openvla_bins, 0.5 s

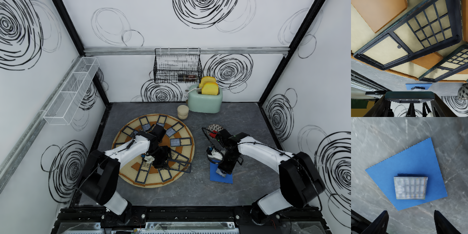R 263 262 845, 3 66 75, 55 -63 55, 64. L -35 240 837, 46 63 62, 17 -76 63, 53. Camera 885, 0 -64 -77

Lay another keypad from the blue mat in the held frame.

128 137 138 128 127 128 175 128 128 128 128 128 128 114
